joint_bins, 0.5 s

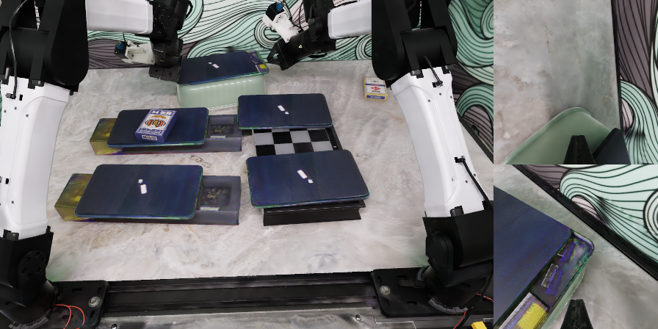R joints 12 144 116 -14 -29 -22, 615 -95 80, 55 60 -57, 73 -68 0, 0. L joints -18 134 110 -31 -22 -96, 571 174 76, 62 17 -76, 78 -17 60, 0. Camera -218 -13 508, 71 -1 -70, -3 -100 -2

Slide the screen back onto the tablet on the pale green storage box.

132 128 127 130 131 131 0 128 128 128 128 128 128 0
